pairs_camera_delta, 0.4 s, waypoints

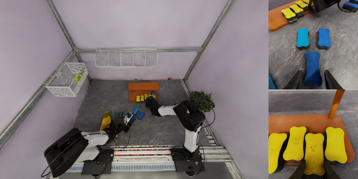R 156 111 897, 0 -26 97, 100 2 1, 30. L -36 263 753, 56 -11 82, 74 52 -43, 45. Camera 794, 0 -64 -77

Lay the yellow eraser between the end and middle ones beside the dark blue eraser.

R: position x=+3 y=-14 z=-42 rotation rx=-0.1 ry=+0.4 rz=+0.2 grip=-15 | L: position x=+31 y=-56 z=+19 rotation rx=-1.0 ry=-9.6 rz=-11.8 grip=+1
